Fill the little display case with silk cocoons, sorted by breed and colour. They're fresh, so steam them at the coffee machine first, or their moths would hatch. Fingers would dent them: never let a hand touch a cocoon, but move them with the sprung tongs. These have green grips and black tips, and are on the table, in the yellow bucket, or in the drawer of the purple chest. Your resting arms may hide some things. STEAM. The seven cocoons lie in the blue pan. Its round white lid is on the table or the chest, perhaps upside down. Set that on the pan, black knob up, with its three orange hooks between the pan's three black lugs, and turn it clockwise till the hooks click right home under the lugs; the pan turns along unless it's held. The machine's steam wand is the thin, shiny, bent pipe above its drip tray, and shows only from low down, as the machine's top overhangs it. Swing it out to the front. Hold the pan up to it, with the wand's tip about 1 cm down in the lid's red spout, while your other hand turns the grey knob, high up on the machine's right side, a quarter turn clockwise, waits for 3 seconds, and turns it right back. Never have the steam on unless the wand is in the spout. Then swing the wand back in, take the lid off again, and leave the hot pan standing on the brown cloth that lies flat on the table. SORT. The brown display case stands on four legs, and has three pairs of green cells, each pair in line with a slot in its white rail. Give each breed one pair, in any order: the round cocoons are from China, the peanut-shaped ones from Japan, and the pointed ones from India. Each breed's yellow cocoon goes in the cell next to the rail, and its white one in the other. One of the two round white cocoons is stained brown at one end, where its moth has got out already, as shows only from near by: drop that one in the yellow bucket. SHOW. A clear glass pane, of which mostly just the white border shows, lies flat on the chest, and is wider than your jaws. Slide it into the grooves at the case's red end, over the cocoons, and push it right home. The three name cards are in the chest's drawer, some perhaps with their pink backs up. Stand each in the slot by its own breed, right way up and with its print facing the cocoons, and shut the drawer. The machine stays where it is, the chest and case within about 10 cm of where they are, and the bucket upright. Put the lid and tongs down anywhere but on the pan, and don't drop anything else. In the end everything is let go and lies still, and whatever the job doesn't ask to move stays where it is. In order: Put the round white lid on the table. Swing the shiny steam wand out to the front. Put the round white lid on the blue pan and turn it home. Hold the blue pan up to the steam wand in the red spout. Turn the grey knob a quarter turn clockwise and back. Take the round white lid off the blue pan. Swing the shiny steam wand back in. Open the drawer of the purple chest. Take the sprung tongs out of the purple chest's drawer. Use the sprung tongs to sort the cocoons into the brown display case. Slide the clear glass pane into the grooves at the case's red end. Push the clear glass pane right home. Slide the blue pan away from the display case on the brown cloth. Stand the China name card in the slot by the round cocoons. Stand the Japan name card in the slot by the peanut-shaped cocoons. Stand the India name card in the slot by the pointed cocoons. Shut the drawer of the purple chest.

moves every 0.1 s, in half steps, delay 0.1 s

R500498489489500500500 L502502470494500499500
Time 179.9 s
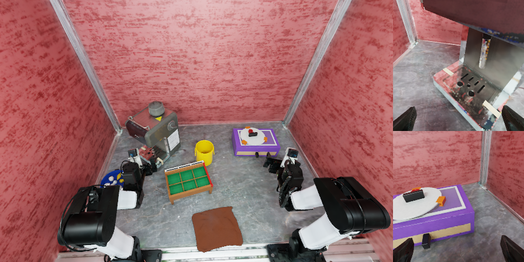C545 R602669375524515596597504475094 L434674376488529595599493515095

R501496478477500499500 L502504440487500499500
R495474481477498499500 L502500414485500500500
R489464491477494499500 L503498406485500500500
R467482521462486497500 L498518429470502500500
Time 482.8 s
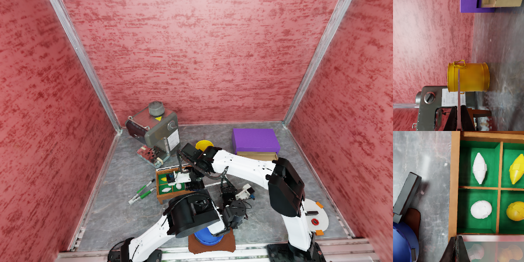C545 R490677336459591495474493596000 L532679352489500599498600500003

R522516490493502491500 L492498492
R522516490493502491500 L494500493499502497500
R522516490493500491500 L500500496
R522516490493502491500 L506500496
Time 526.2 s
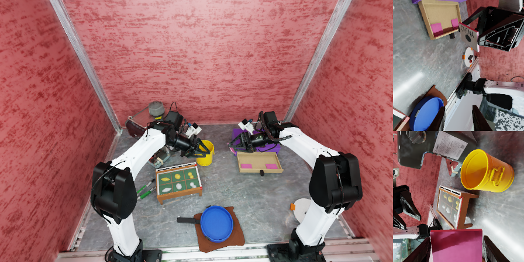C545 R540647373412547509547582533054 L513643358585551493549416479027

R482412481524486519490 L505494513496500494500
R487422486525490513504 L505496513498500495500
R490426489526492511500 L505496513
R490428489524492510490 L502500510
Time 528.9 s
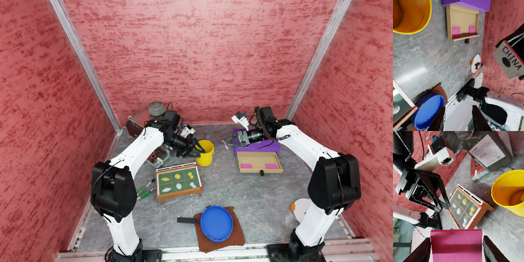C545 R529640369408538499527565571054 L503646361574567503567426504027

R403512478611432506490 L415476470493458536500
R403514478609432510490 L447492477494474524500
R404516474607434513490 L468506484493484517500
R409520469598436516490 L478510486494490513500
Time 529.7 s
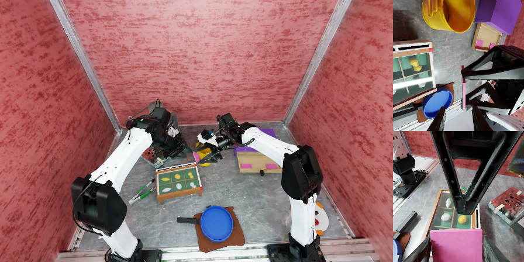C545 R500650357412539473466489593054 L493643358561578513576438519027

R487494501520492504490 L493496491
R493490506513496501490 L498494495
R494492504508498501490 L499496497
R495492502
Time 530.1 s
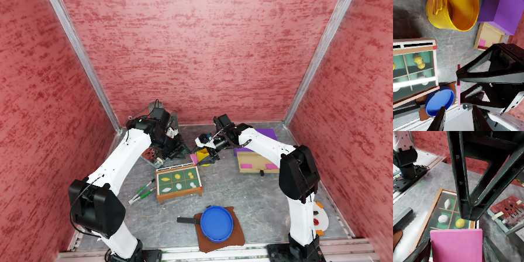C545 R499650358412539472463481591054 L492642357560579514577438519027

R497494501503500499504
R497494501503500499490
R497496501501500498493
R499500497499500497493
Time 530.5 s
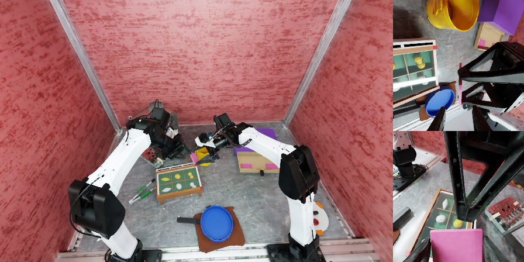C545 R498649358412539473463479591054 L492642357560579514577438519027

R500504496496500498493
R500504496
R501504498
R501504498
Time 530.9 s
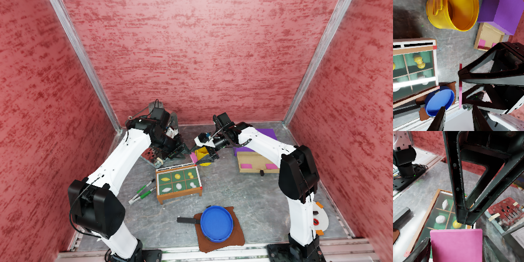C545 R498649358412540473463480591055 L492642357560579514577438519027

R501504498
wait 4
L508506508503498499500
L515512515503498497500
L522518516
L525518517
L520514515
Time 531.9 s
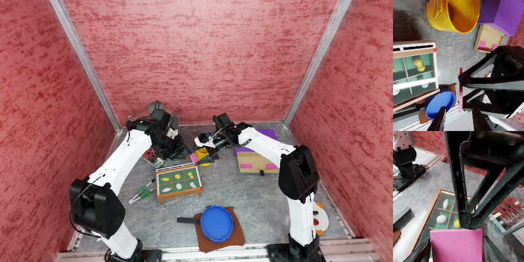C545 R498649358412540473463481591055 L493645358561578515576438518027

L518516514
L515518515
L518522514
L518526510
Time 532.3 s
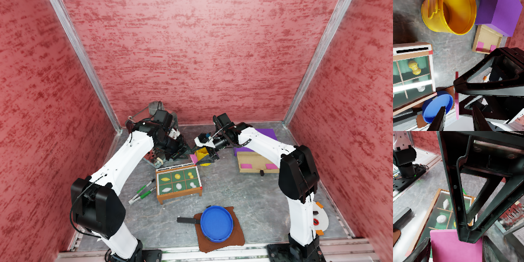C545 R498649358412540473463481591055 L495645359561577516575437517027

L516528509
L514530508496498500500
L511524509
L510518511
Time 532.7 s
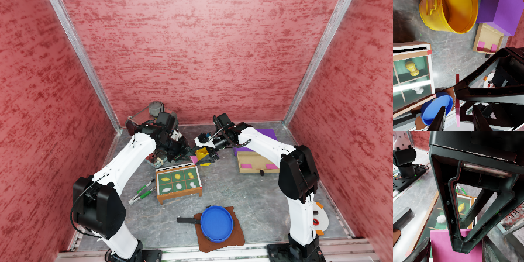C545 R498649358412540473463481591055 L497648358562577516575436517027

L509516508
L508516508
L508516508
L508516508
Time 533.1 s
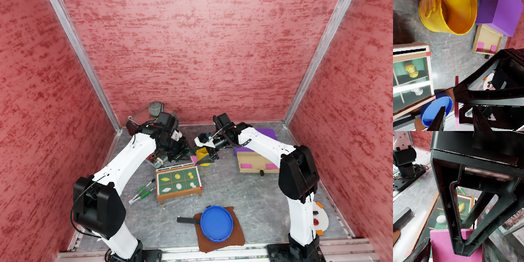C545 R498649358412540473463480591055 L497648359562577516575436517027

L507514505
L503508503
hold
hold
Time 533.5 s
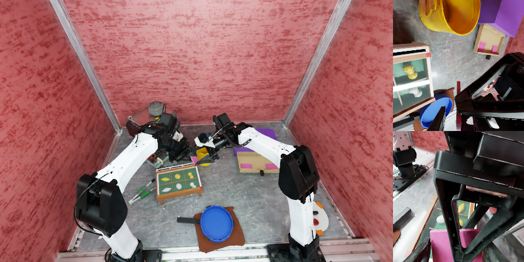C545 R498649358412540473463480591055 L498650359562577515575437519027

hold
L500500500499500502473
L500500500499500502473
L500500500500500500491
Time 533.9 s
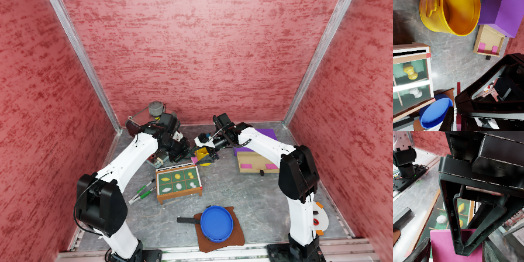C545 R498649358412539473463480591055 L498650359561578515575437519003

hold
hold
hold
R500500500500500500515
R500500500500500500515
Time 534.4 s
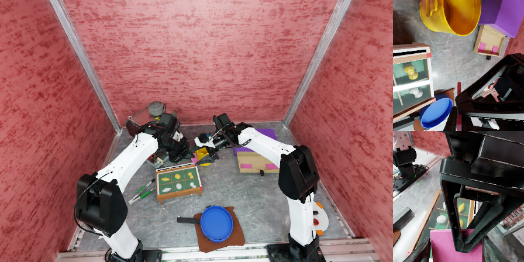C545 R498649358412539473463480591058 L498650359561578515575437519003

R500500500500500500511
hold
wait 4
R522492501499498497500
R538488499
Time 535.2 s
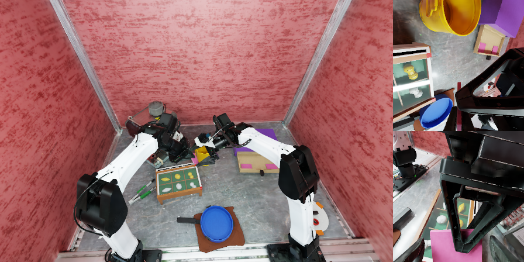C545 R498649357412540472463481591069 L498650359561578515575437519003

R548482499497496497500
R548478501
R540474508
R531480509
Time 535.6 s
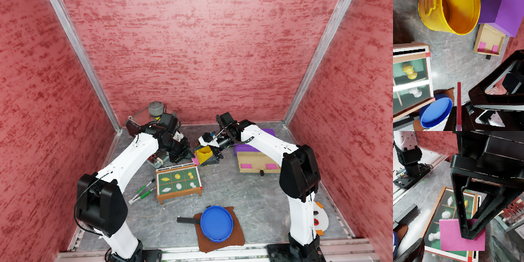C545 R503648357413540471461482590069 L498650359561578515575437519003

R524480510501500503500
R521482511
R520482513502502501500
R520480515
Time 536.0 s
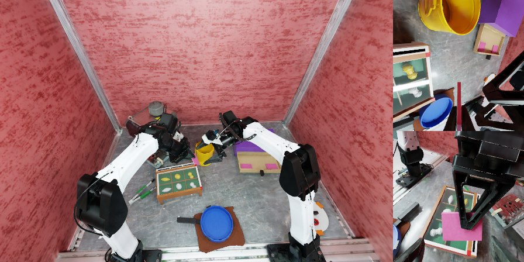C545 R506646359413540470461482590069 L498650359561578515575437519003

R520480515504504502500
R517484512
R514488508
R509488504
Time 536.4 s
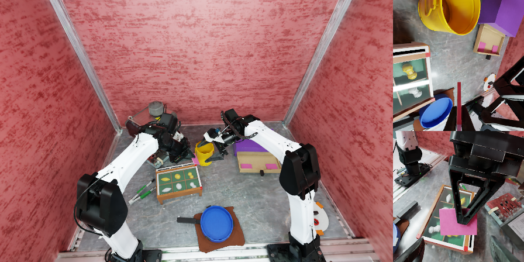C545 R508645360413540472462481590069 L498650359561577515575437519003

R509488504
R509488504
R508488501
R506488502
R503488499
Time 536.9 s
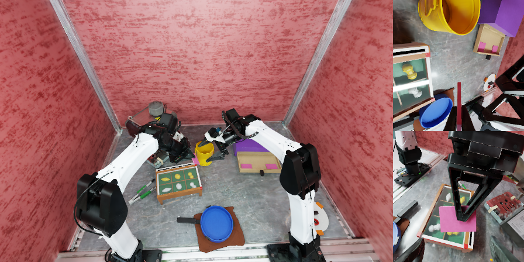C545 R508645361413540472463482591069 L498650359561577515575437519003

R501488498
R501492498
R500492500
R500492500
R500492500
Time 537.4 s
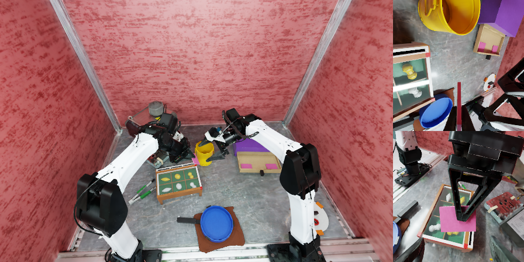C545 R509645361413540472462481591069 L498650359561577515575437519003

R501496498
R501496498
hold
hold
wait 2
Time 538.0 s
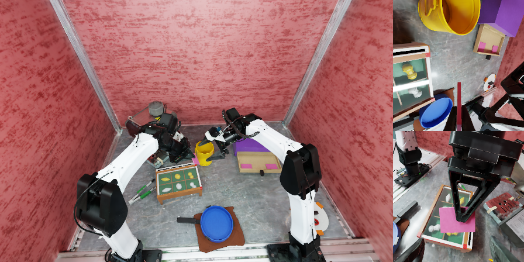C545 R509644361413540473463480591069 L498650359561577515575437519003

hold
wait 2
R520522519489516484495 L492508494476476501498
R542542540481534468495 L482516490451452498498
R582568563471560451500 L473524486431430499498
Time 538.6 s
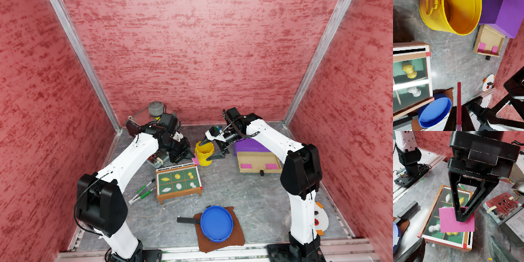C545 R510644362413542475466484593065 L498650359561578514573438529003

R612590579464578437500 L465530485418418499498
R635596582460590435500 L459530489416412503498
R644594581460596437500 L459528489416412503498
R652590572462600440500 L455526494421410505498
